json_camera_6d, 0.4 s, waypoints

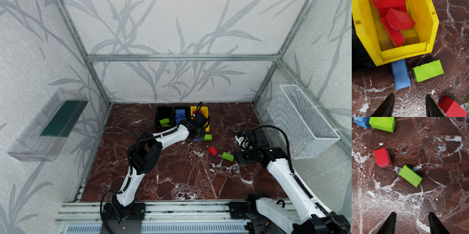R 330 201 800, -9 26 96, 98 -17 14, 41. L 139 103 942, 32 19 93, 93 14 -35, 41. Camera 884, 0 -64 -77
{"right": {"position": [0.330, 0.201, 0.800], "rotation": [-0.201, -0.951, 0.237, 0.975, -0.172, 0.138], "gripper": 0.041}, "left": {"position": [0.139, 0.103, 0.942], "rotation": [0.194, -0.973, 0.127, 0.927, 0.139, -0.349], "gripper": 0.041}}

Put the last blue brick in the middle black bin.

{"right": {"position": [0.330, 0.201, 0.801], "rotation": [-0.201, -0.951, 0.236, 0.975, -0.172, 0.138], "gripper": 0.040}, "left": {"position": [0.126, 0.121, 0.957], "rotation": [0.061, -0.983, 0.172, 0.969, 0.017, -0.247], "gripper": 0.040}}
